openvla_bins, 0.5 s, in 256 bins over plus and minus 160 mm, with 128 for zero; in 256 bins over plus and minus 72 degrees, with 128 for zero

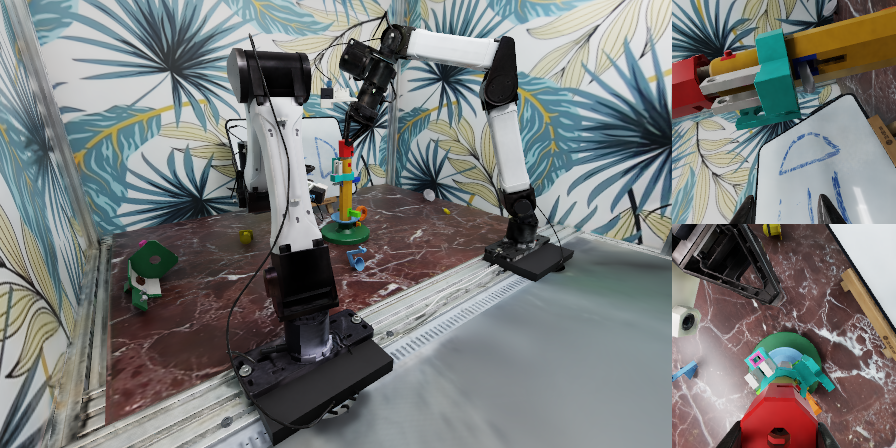R 31 -215 771, -44 85 29, -7 -36 93, 38. L -69 -129 782, 63 -29 72, -16 85 49, 33. Camera 349, 0 -93 -36

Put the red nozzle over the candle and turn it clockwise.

129 135 131 128 128 127 0 128 128 128 128 128 128 89
